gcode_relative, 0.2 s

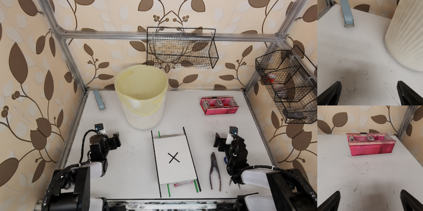R 337 -306 103, 93 -16 -34, -14 -99 7, 91. L 360 310 84, 87 -3 -50, 8 -98 20, 84. Camera -91 80 921, 61 -3 -79, -3 -100 2

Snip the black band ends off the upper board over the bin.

T1 G91 G1 X3.1 Y0.3 Z-10.9 A0.0 B6.9 C1.1 S83.7
T2 G91 G1 X-2.2 Y-21.8 Z1.4 A-7.3 B-0.5 C-3.1 S72.6
